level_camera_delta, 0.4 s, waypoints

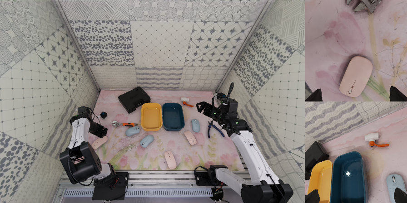R 320 610 451, -22 55 81, 88 47 -8, 93. L -347 770 365, 3 98 21, 91 6 -40, 84. Camera 883, 1 78 63, 100 -1 0

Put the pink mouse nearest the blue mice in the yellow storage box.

L475538470490541497501
